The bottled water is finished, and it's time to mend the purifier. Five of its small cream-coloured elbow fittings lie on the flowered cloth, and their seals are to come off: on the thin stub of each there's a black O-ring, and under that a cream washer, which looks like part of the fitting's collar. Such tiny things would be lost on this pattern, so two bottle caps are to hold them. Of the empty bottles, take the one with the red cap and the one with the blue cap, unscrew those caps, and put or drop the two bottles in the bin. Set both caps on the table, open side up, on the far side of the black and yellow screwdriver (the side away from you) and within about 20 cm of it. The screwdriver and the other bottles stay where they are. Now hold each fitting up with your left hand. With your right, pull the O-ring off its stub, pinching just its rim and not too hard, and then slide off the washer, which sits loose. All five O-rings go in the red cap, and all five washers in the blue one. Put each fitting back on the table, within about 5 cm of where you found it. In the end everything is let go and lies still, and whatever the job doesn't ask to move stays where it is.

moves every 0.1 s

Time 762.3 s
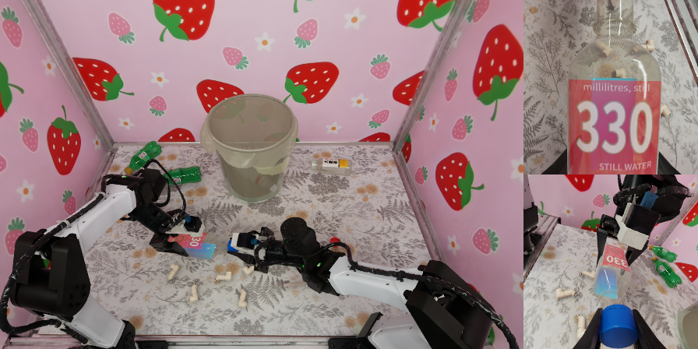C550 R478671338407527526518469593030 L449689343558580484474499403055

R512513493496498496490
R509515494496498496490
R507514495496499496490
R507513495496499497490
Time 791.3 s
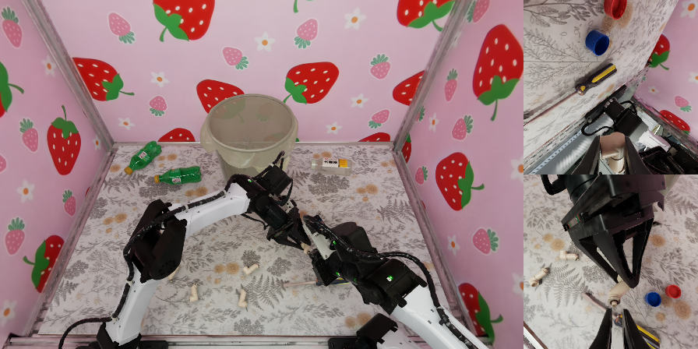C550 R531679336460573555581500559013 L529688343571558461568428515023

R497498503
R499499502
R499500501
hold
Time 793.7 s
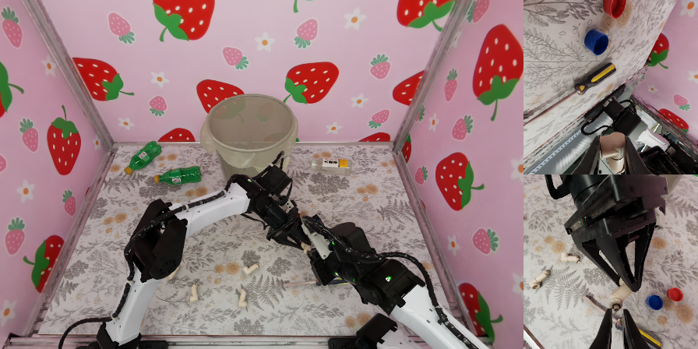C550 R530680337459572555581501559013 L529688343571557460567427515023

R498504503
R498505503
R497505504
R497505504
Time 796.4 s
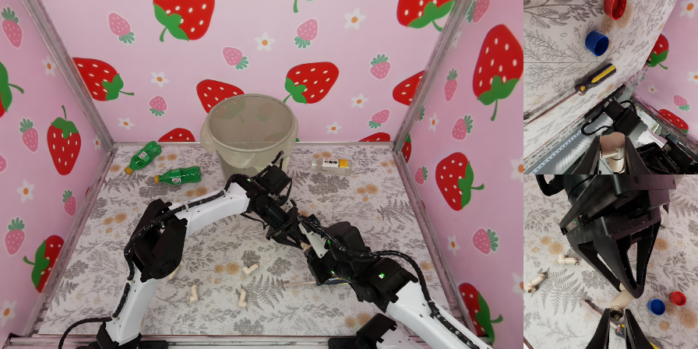C550 R529682339459573555581500559015 L529688343571557460567427515023

hold
hold
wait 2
R505492494
R509485489
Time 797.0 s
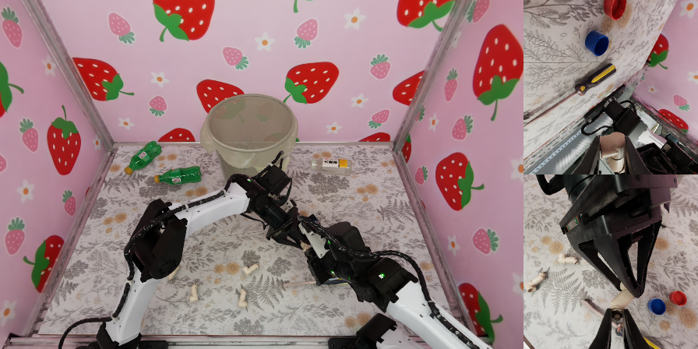C550 R529682338459573555581501559013 L529688343571557460567427515023

R507487490
R504492494
R501500498
R500503500
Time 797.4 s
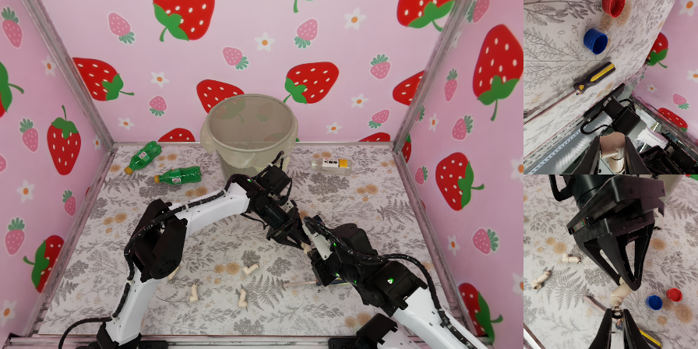C550 R530679336458571556581501559013 L529688343572557459567427516023

R500501501
hold
hold
hold
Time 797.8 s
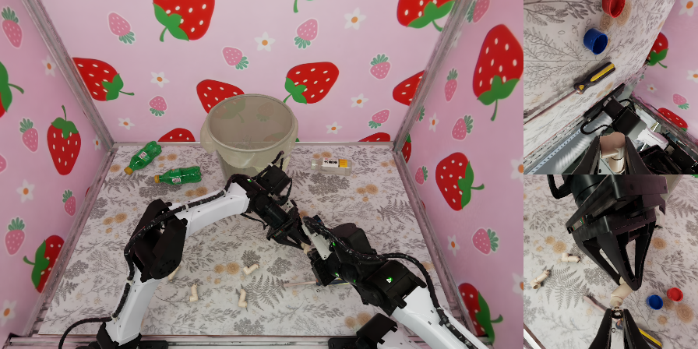C550 R530679336459572555581501559013 L529688343572557459567427516023

hold
hold
hold
hold
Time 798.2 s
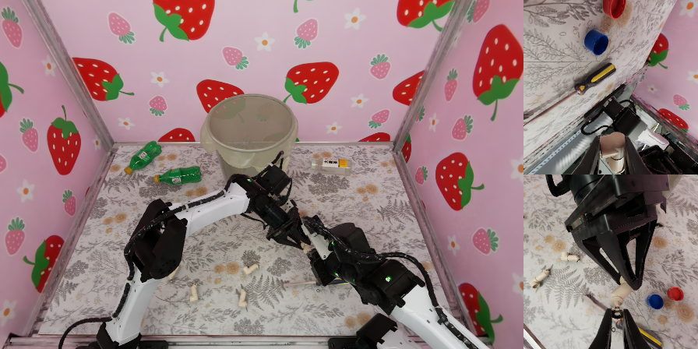C550 R530680336459573555581501559013 L529688343571557460567427515023

hold
hold
hold
hold
hold
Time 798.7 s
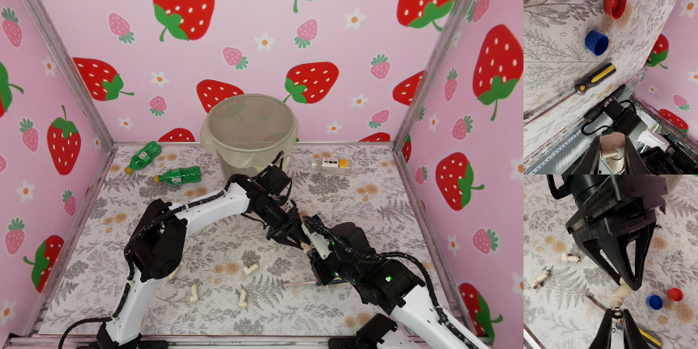C550 R530679337459572555581501559013 L529688343571557460567427515023

hold
R501499498
R502497497
R504495495
R505493494
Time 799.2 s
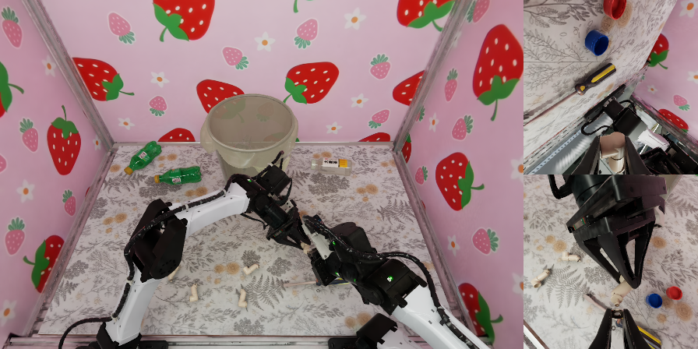C550 R530679336459573555581501559013 L529688343571557460567427516023

R506491492 L500500500
R507490491
R515504500497506498500 L488504498509505501490
R524519511494511497500 L476508495519510503490
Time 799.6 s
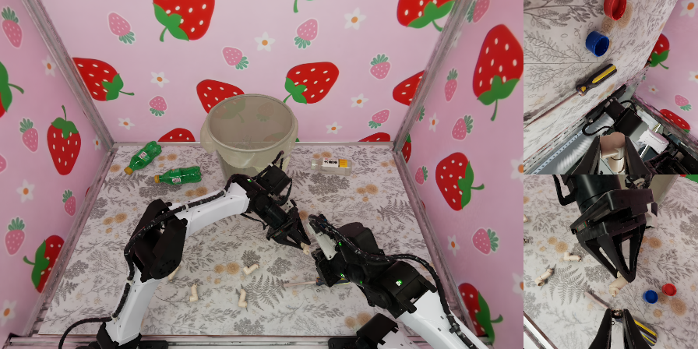C550 R533675335460572557583501556013 L528689343570559460568427512023

R529537523492516496500 L457513490532520506490
R528550528490516495500 L443512487543528508490
R523556531490515495500 L436508488548536509490
R521550536493515497500 L433509489550542511490
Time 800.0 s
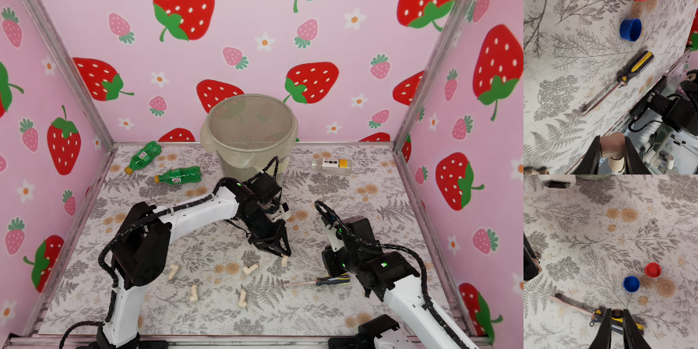C550 R544689342476581553592501539013 L515694339559574467571433477023

R516545533498513498500 L433513491546547514490
R513542529501511499500 L432519490543551517490
R507534519504506500500 L432520490538554520490
R504527514505504501500 L432519488534556522490
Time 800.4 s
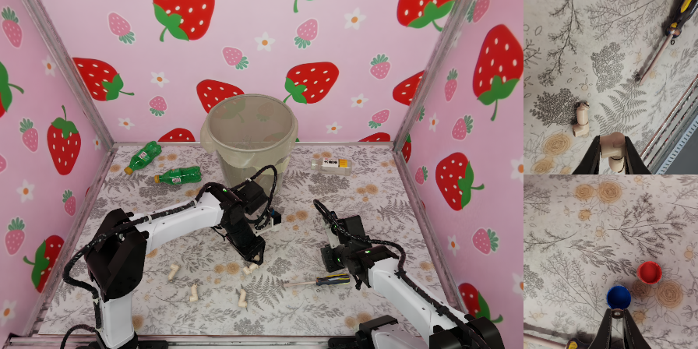C550 R548705349484586549596501529013 L493700336533593482552466421023

R501514509505502501500 L435517488530559523490
R501506507505502501500 L435516488526560525490
R502503504503502501500 L449532493519547521490
R502505501 L464547497513534516490
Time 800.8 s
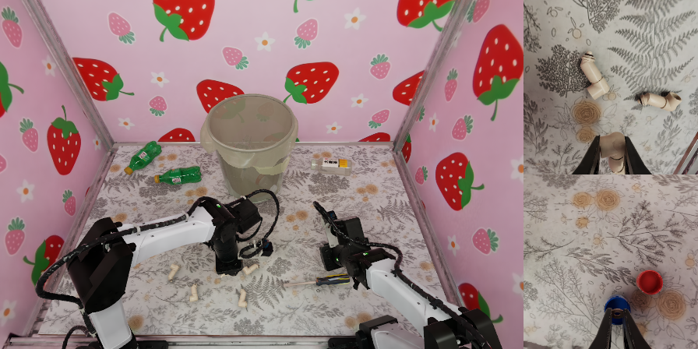C550 R548706351484584553596501528013 L475707331508599493510493401023

R503507498 L479542501508521509490
R503507497 L492529505506513504490
R503506497 L500515505504508501490
R502504498 L500509503503505501490
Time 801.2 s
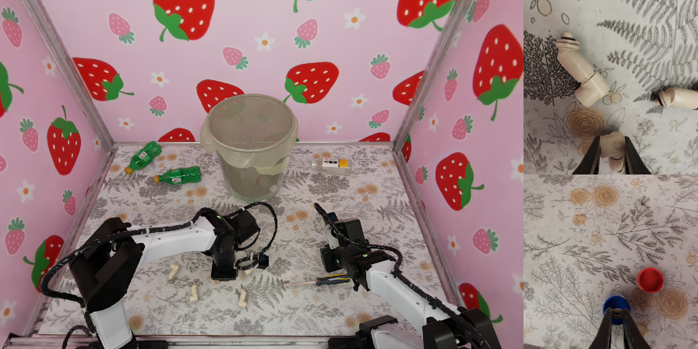C550 R548707351484584552596501527013 L473715333505600499498499400023

L496508499501504503490
L494508496500503504490
L493508495499503504490
L493508495499502504490
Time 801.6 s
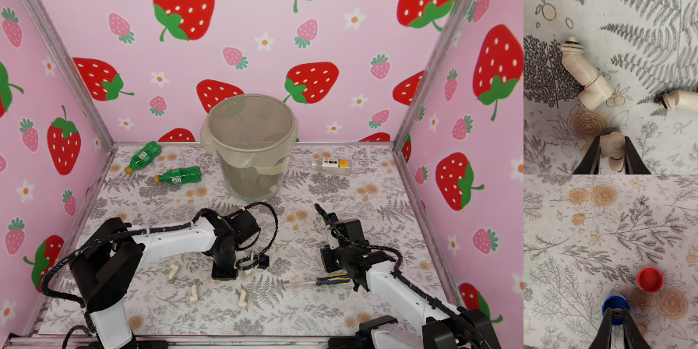C550 R549708351484584553596501527013 L473715333504600500497500400023

L494507495499502504490
L496504497
L498502498
hold
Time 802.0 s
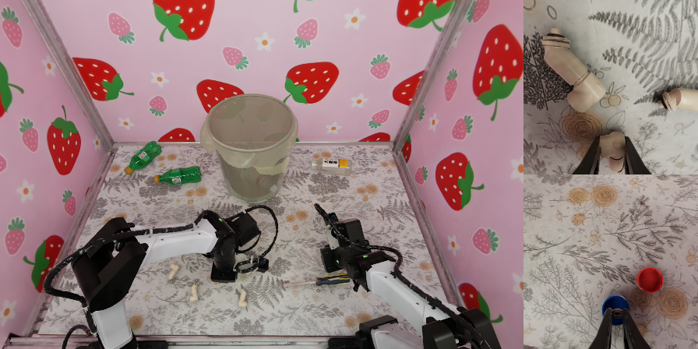C550 R549708351484584553596501527013 L472717332502600499495499400023

hold
hold
hold
R500500500500500500510 L500500500500500500518
R500500500500500500510 L500500500500500499518
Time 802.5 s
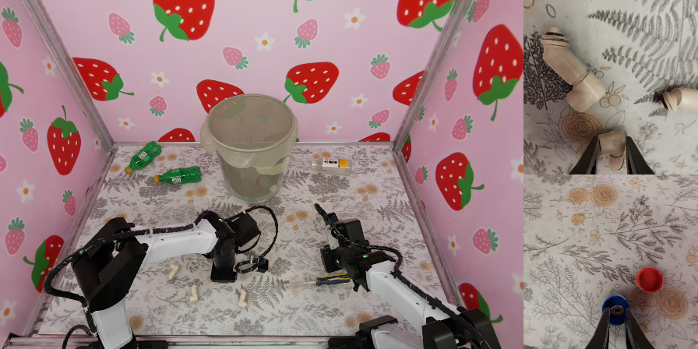C550 R549708351484584553596501527017 L472717332502600499495499400027

R500500500500500500506 L501500500500500499513
hold
L501498501
hold
R500488499 L500481501
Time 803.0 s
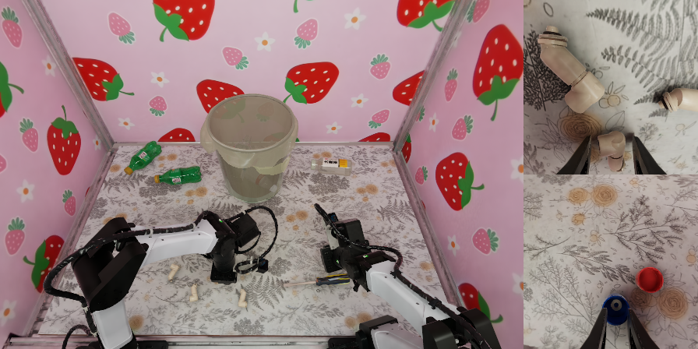C550 R549708351484584553596501527022 L471717332502600499495499400039

R499476498499500499500 L500464501500499500500
R493474482488500496500 L482458504500483499500
R487476467479500494500 L465457508501468498500
R483489450469500491500 L445470508500453499500
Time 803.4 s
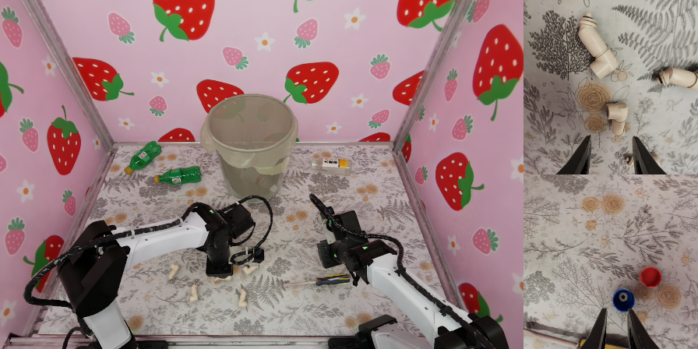C550 R544699348485587546596501529022 L467707334503600501510501400039

R488504437462501489500 L434484507498445500500
R494510435461503487500 L433495504497442501500
R497507437464504487500 L436497504498441500500
R500505450472504489500 L443496505500444500500
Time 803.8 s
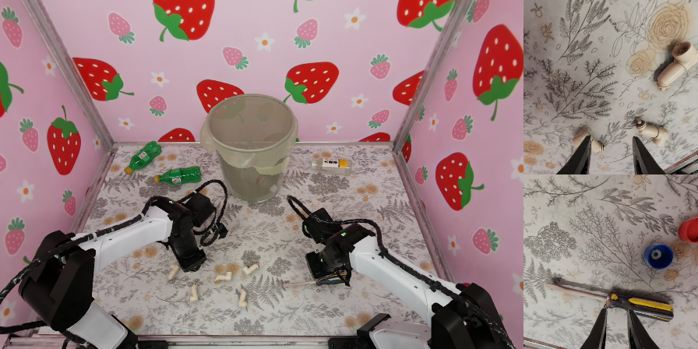C550 R539702334494599515596501529022 L446706338501600501562500421039

R501504461478504492500 L448495506500447499500
R503502473485503495500 L461495504500458499500
R503499481490502497500 L470496503500467500500
R501496487493500498500 L484497500500480500500
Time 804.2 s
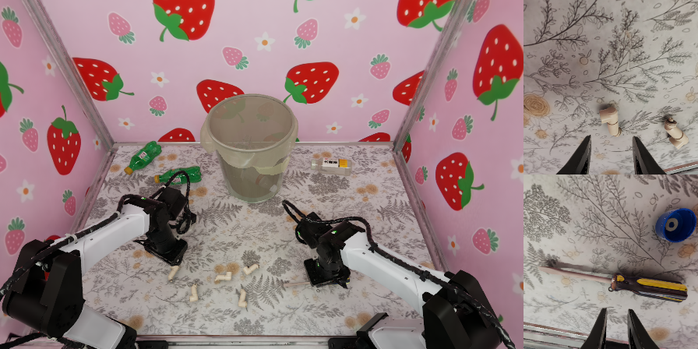C550 R539704328499600504597500526022 L434705341501600502588500452039

R501496490495500499500 L491497498500488500500
R500496491495499499500 L495496497500493500500
R501496491495499499500 L496496497500494500500
R501497492496499499500 L496496498500495499500
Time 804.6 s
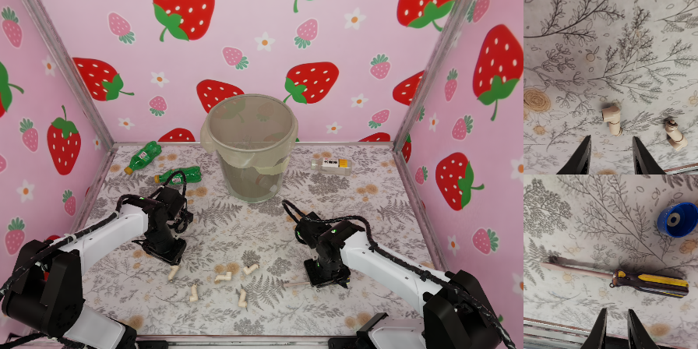C550 R539703327499600502597500526022 L434705341501600502590500457039

R501498494497499499500 L496496498501496500500
R501500496 L497497498500497500500
L499498498
hold
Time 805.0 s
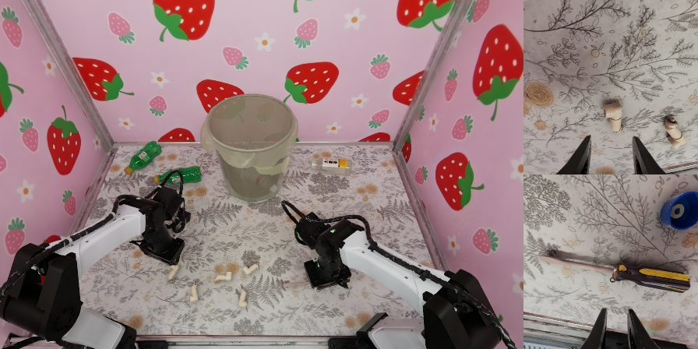C550 R540703325500600499597500526022 L433705340501600502591500460039

hold
hold
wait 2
R499506501501505500500
R498512500501510500500
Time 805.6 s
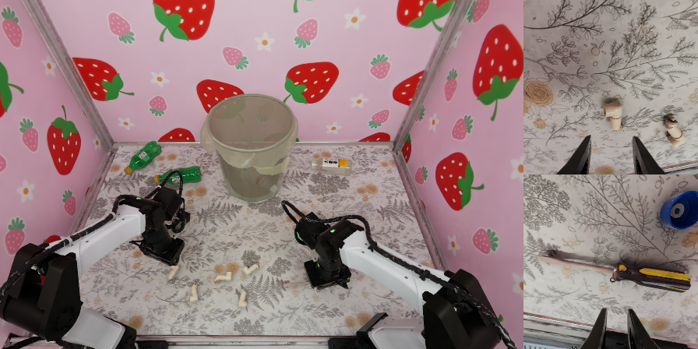C550 R539703325500600499597500526022 L433705340500600502592500460039

R497521500500515500500
R498530498500518500500
R499529498500515500500
R498524500501510501500
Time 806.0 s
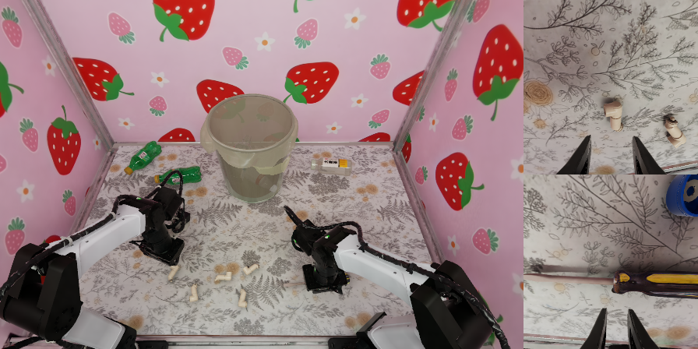C550 R539710324501600498599499511022 L433705340500600502592500460039

R498516503502506501500
R498513503502503501500
R500509501
R501507499
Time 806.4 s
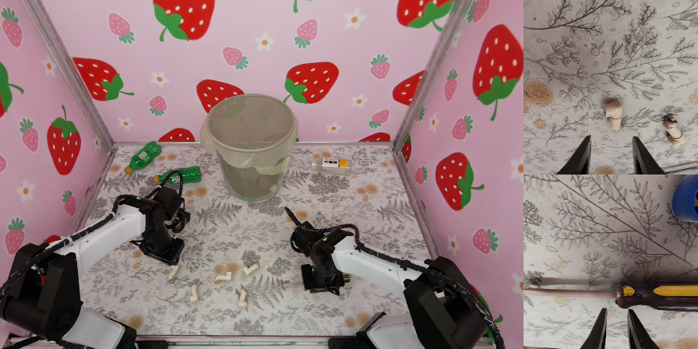C550 R538713325500600499600500508022 L433704340500600502592500460039

R502506498
R503506497
R503506497
R504505496
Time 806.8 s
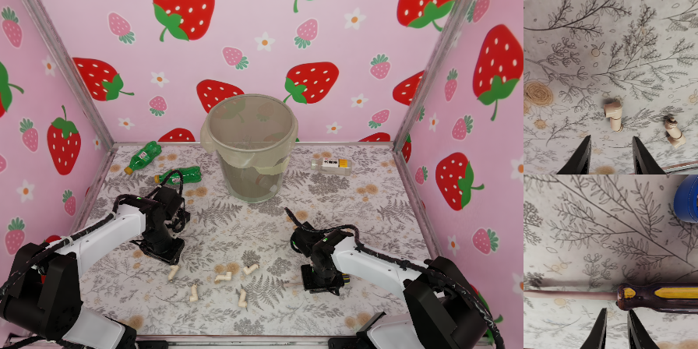C550 R538713325499600500600501508022 L433704340500600502592500460039

R503504497
R502502499
hold
hold
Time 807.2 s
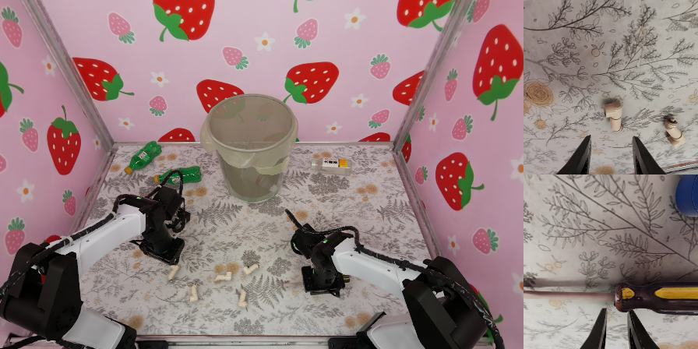C550 R539714324500600499600500508022 L433704340500600502592500460039

R500501501
R501503500
R501504500
R501505500
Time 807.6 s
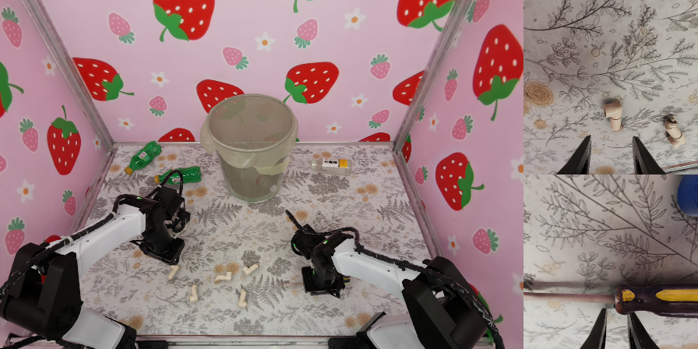C550 R539715324500600499600500508022 L433704340500600502592500460039

R500505501
R500505501
R500505501
R500505501
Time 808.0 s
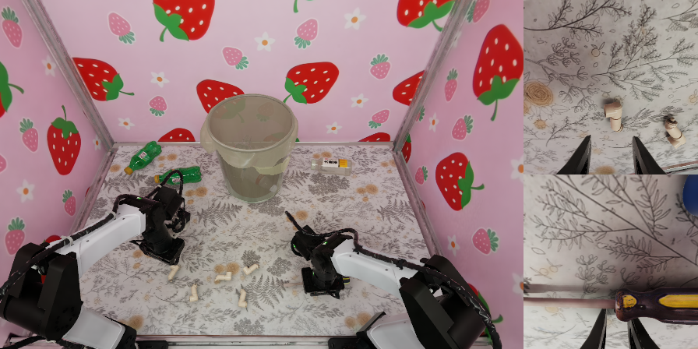C550 R539716324500600500600500508022 L433704340500600502592500460039

R500504501
R501503500
hold
hold
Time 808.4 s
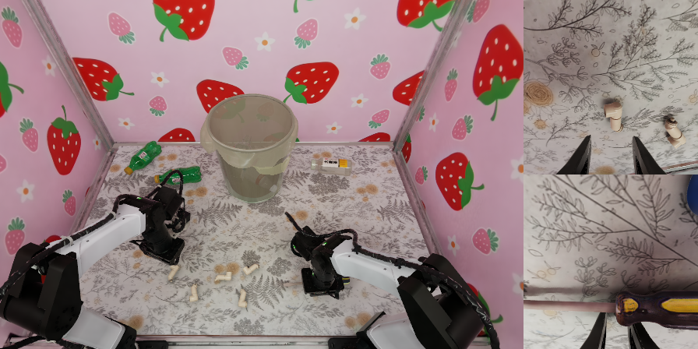C550 R538717324500600500600500507022 L433704340500600502592500460039

R500500500
hold
R500499500
R500498500
R500497500
R501496500
R501495500
R501495500
R501495500500500500484
R501495500500500500484
R500495500500500500493
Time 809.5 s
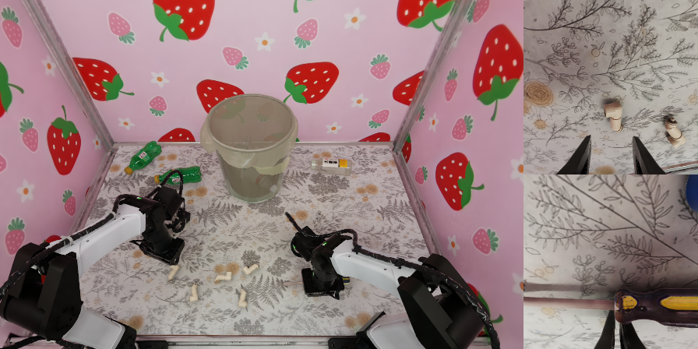C550 R539717324500600499600500507007 L433704340500600502592500460039

R500496501
R499496502
R499497503
R499498502
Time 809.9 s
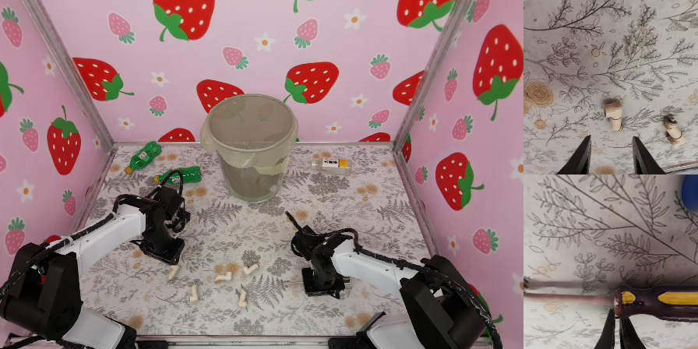C550 R539716324500600499600500507007 L433704340500600502592500460040

hold
hold
hold
R499489500
R499477500
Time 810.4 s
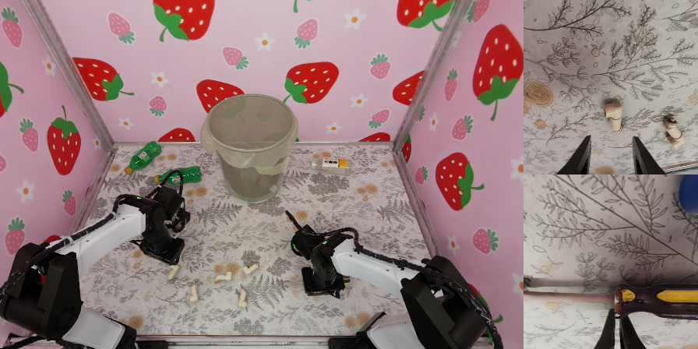C550 R539715324500600499600500507007 L433704340500600502592500460040

R504465511503498501500
R511461518506497501500
R522475530509494500500
R528490539512491499500
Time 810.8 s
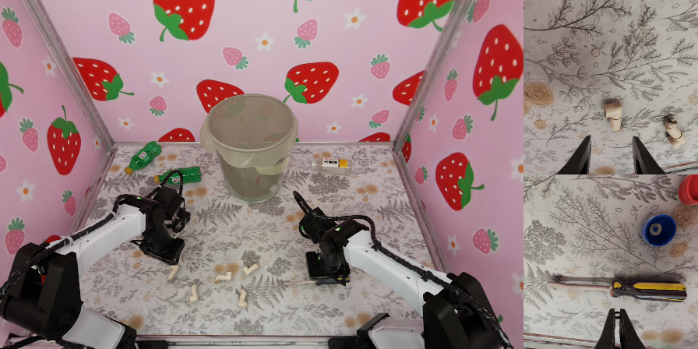C550 R541703332496600508600504507007 L433704340500600502592500460040

R530500547514489499500
R526502555517486501500
R523503559519485502500
R520504561520484502500
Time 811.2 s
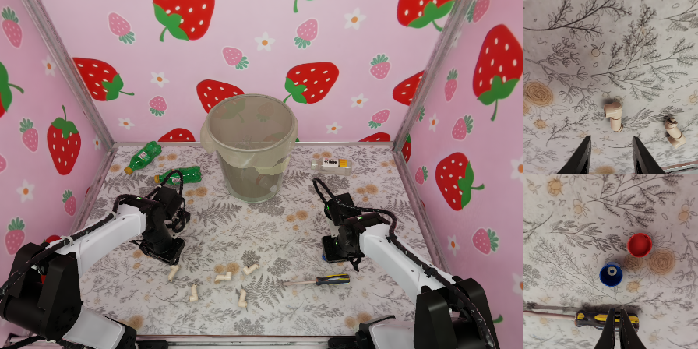C550 R552702347495597522599502513007 L433704340500600502592500460040

R515510557519484502500
R512515552518485503500
R504520536513488502500
R498522523509491502500
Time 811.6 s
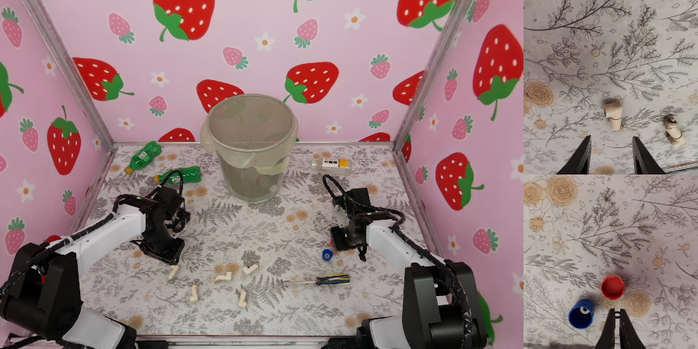C550 R558706359492594533598500522007 L433704340500600502592500460040

R494515515507493502500
R494509511505495502500
R495504509504496502500
R495504507503497502500
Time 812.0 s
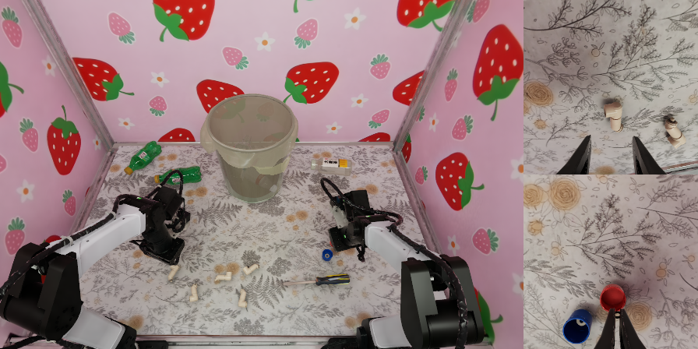C550 R557708361491593536597500526007 L433704340500600502592500460040

R496505505502498502500
R496505505502498502500
R496505503
R498503501
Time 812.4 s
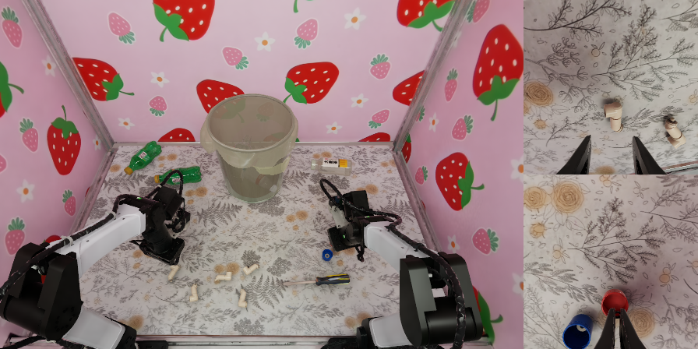C550 R557709362489592537596501527007 L433704340500600502592500460040

R499501501
hold
hold
hold
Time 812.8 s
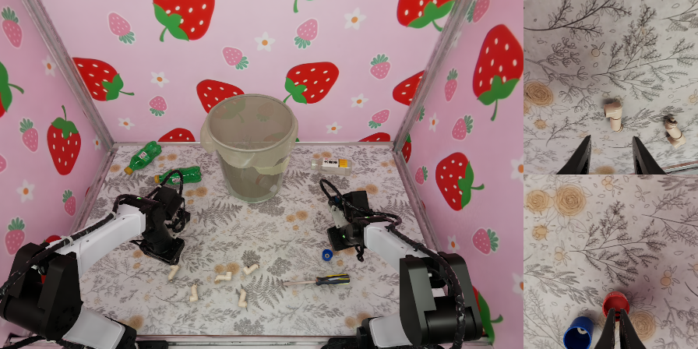C550 R556709362488592538596501528007 L433704340500600502592500460040

hold
hold
R500501499500500500516
R500501499500500500516
R500500499500500500510
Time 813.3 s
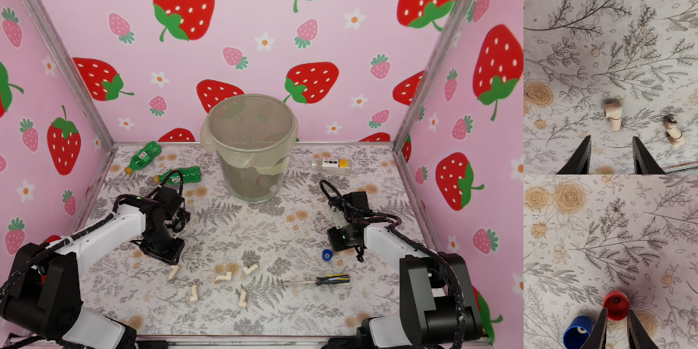C550 R556709362488592537596501528022 L433704340500600502592500460040

hold
hold
hold
R499484500 L501509500
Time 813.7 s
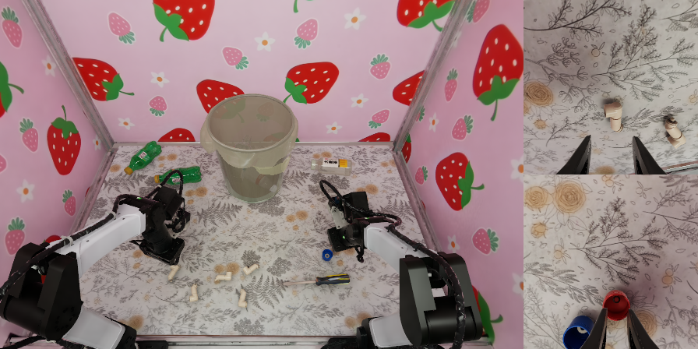C550 R556709362488592537596501528022 L433704340500600502592500460040

R498469499 L502517500
R488449489505496502500 L502528498
R479434481510493504500 L501536496
R470432468512490506500 L501533495
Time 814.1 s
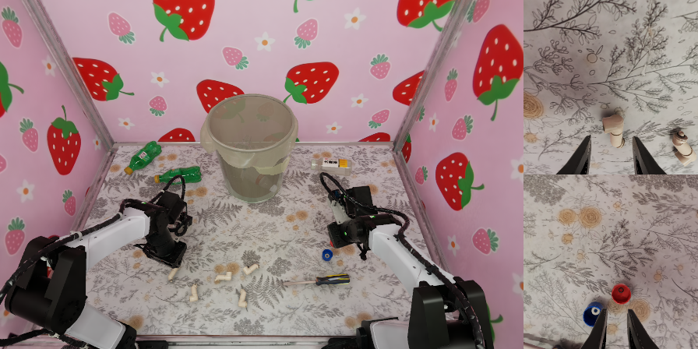C550 R552695360485588544594500533022 L433712340500600501592500460040

R467435462511489507500 L502526498
R467439461509489507500 L502516500
R467440461509490507500 L501510499
R470443464509492506500 L500507496
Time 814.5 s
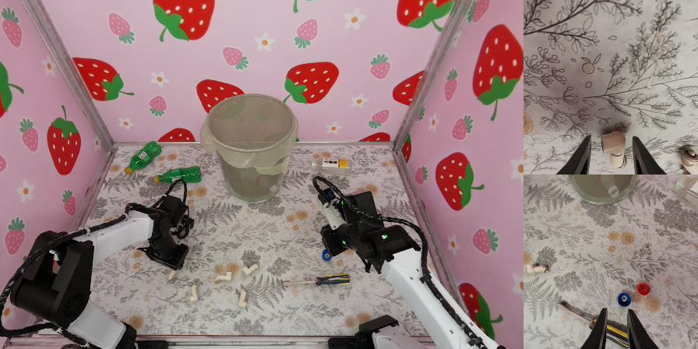C550 R540675349471579553588500548022 L433715342501600503592500460040

R475447467508493506500 L500506493
R485458476506497504500 L499506492
R492468483505500503500 L499506491
R498481491503503501500 L499505493
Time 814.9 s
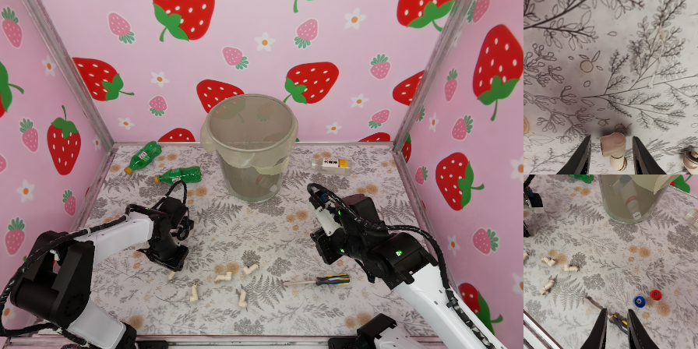C550 R532663341462574555583501556022 L433716341501600502592500460040

R502488496502504501500 L500503496
R505490500502504501500
R504490501502504501500
R503489501503503501500
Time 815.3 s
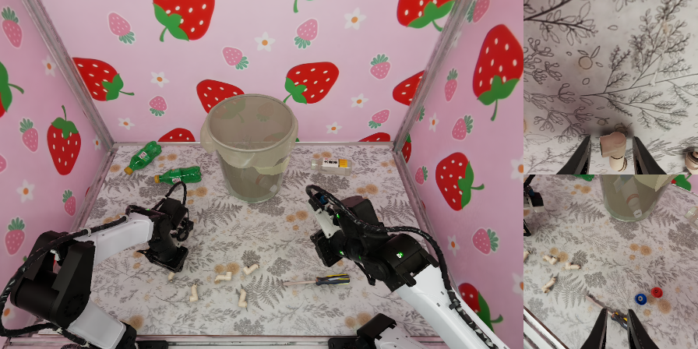C550 R532663340463575555583501555022 L433717340500600501592500461040

R503488502503503501500
R502489502503502502500
R501493501
R501498500
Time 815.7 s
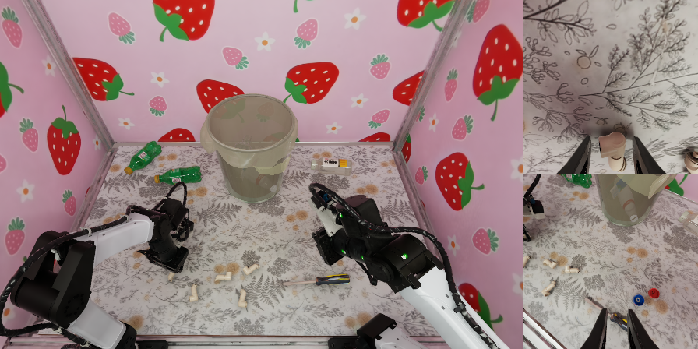C550 R532660340463573558584501554022 L433717340500600501592500460040

hold
hold
hold
R500500500500500500490 L500500500500500500473
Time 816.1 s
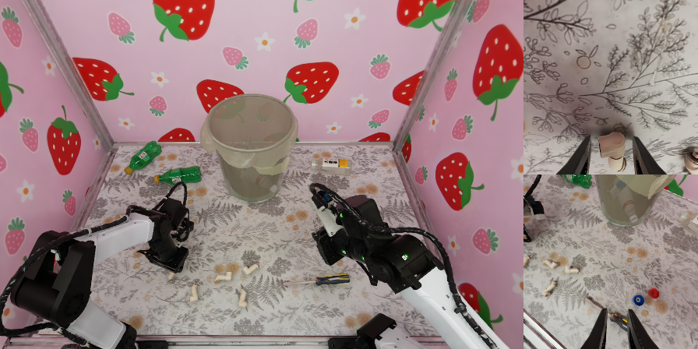C550 R532660340463573558584501554020 L433717340500600501592500460033

R499500500500500500490 L500500499500500500473
R499501500500500500494 L500499500500500500485
L500499500500500500491
L500499500501500500491
L500499500501500499491
L500483500
L501466500
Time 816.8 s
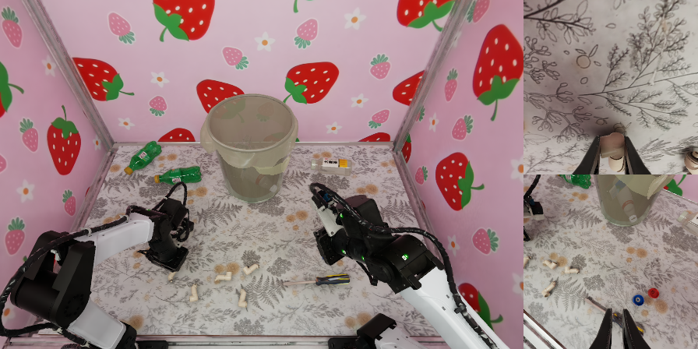C550 R533660340463573558585501553012 L433716340500600501592500460023

L523452505504494491490
L546444512507489483490
L568452512507484475490
L579461512505481469490
